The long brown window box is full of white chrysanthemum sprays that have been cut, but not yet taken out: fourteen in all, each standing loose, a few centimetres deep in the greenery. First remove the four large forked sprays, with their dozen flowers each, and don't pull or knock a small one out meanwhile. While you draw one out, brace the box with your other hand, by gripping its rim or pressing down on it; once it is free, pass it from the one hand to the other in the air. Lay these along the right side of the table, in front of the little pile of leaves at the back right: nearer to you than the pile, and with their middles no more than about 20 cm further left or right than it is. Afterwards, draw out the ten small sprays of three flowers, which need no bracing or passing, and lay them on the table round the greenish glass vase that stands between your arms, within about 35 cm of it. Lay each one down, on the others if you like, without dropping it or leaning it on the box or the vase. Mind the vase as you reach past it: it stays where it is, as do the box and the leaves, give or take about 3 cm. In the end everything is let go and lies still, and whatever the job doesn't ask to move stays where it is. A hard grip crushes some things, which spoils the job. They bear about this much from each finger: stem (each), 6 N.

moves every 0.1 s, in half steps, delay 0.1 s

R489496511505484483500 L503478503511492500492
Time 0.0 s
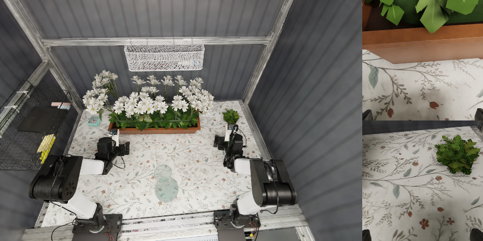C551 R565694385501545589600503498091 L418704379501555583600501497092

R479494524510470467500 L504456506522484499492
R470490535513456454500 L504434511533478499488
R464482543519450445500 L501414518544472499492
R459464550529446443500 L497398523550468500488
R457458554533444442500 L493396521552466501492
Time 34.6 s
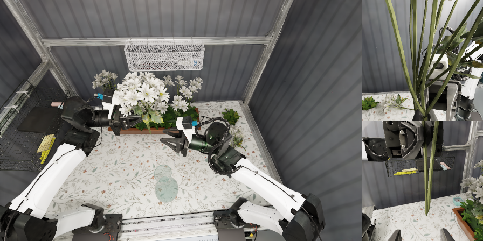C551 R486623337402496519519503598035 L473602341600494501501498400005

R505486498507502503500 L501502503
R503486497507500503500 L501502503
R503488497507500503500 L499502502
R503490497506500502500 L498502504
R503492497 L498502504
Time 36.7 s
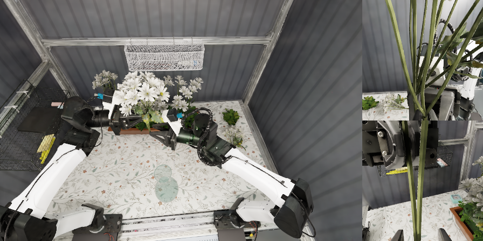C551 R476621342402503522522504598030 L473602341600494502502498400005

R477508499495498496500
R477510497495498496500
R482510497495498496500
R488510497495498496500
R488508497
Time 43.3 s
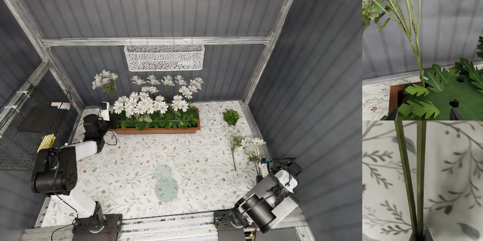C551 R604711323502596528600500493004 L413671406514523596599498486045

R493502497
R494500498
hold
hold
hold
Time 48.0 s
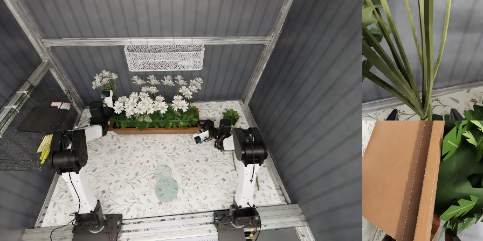C551 R529697407431526567483403520044 L413671429521520596598491481045

R516488524512508497500 L511546505490504498500
R514488523512508497500 L511544505490504498500
R511494520510506498500 L512540503492504499500
R510500513505504498500 L511524500494504498500
R508502508 L509508499
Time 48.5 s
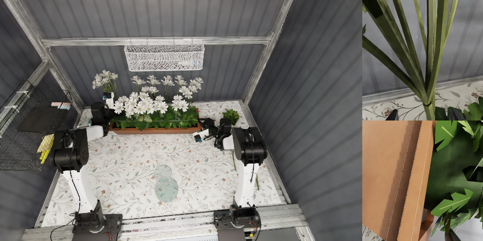C551 R530695410433523570483403515044 L414676429521524595598489481045

R506500502 L506500501
R506500502 L504498500
hold
hold
hold
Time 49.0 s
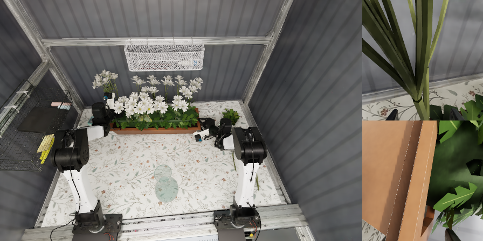C551 R531695411433523571482403514044 L415677429523524594597488479045

hold
hold
L501498498502498501483
L504498495502498501483
R499502497499500502463 L504498495502498501469
R499500497499500502463 L502498496502498501478
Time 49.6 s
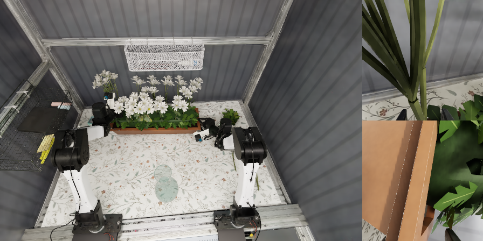C551 R531695411433523571482403514034 L416677429523524594597488479024

R499500497499500502483 L495498496502498501490
L498498495
L498498495
L498498495
L498498495
L498498495
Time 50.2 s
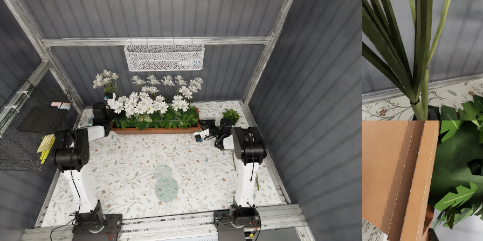C551 R531695411433522571482403513011 L416677429523524594597489480005

L501480498506500501500
L501460503512500498500
L499440497526500496500
L497420492543500492500
L496422485547500492500
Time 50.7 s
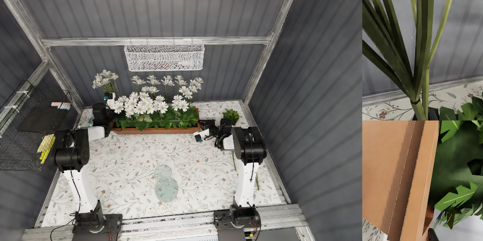C551 R531695411433522571482403513011 L416676429523520595597488479005

L494426482545502491500
L494454484531502494500
L493486486516500494500
L492478492511500496500
R501500498498500499504 L491470496510500498500
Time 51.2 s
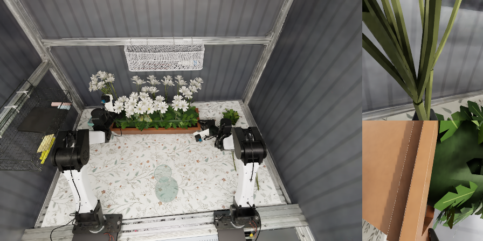C551 R531695411433522571483403514011 L416670426524503597597488477005

R499502497 L490462498510500498500
L491454496509500499500
L491450496511500500500
L491444496511500500500
L489438495511500500500
L489432495513500501500
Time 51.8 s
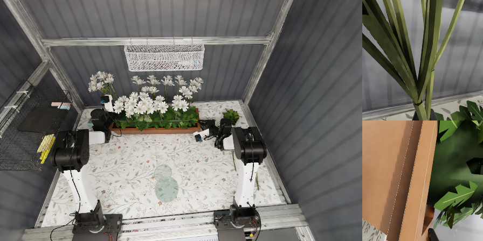C551 R531695411434522571483403514011 L416670425524503597596487477005

L489428495513500499500
L489428495515500500500
L490436498513498501500
L489448500511498500500
L489456500510498502500
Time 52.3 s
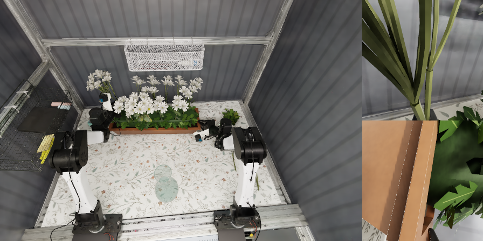C551 R531695411434522571483403514011 L416667425524501597596487476005

L489456500510498502500
L491456501510498502500
L491458501508498501500
L493466501508498501500
L497480503
hold
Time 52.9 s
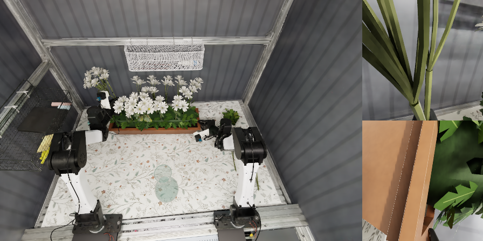C551 R531695411434522572482403514011 L414660425524497597596488476005

L499506502
L499506502
L499506502
L499506502
L500506500
L500506500
L500506500
L500506500
L502506501
R500498500500500500519 L505484459497508503500
R500498500500500500519 L510464415496516505500
R532482477497500507512 L512446377496522509500
